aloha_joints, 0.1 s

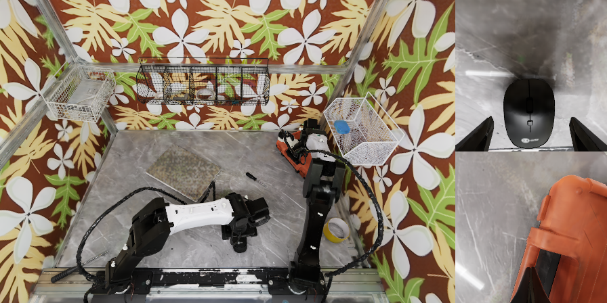R joints -12 134 115 -52 -16 -54, 532 -365 58, 36 20 -91, 68 -73 11, 0. L joints -70 126 101 -61 0 -76, 156 -107 42, 2 -7 -100, 10 -99 7, 81. Camera -118 -57 882, 63 -1 -78, 0 -100 1
[-1.217, 2.191, 1.767, -1.066, 0.005, -1.324, 0.86, -0.211, 2.340, 2.015, -0.901, -0.288, -0.940, 0.00]

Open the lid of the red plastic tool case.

[-1.225, 2.233, 1.797, -1.101, 0.008, -1.322, 0.84, -0.211, 2.335, 2.008, -0.893, -0.290, -0.939, 0.00]
